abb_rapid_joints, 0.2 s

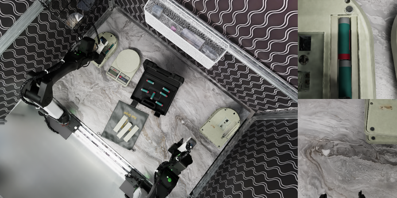R joints -3 68 46 -23 -2 -2, 344 -315 152, 71 0 -71, 1 -100 0, 30. L joints 11 108 68 -17 6 10, 451 378 54, 54 1 -84, 1 -100 -1, 0. Camera 309 -103 1096, 10 8 -99, 64 -77 0
T_ROB_R: MoveAbsJ [-3.0,68.0,45.9,-22.7,-1.9,-2.1], vmax, fine, tool0;
T_ROB_R: g_MoveTo 29.7;
T_ROB_L: MoveAbsJ [11.0,108.2,67.6,-16.8,6.5,9.7], vmax, fine, tool0;
T_ROB_L: g_MoveTo 0.0;

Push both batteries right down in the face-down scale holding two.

T_ROB_R: g_MoveTo 28.9;
T_ROB_L: MoveAbsJ [11.2,109.7,67.5,-16.0,6.5,9.2], vmax, fine, tool0;
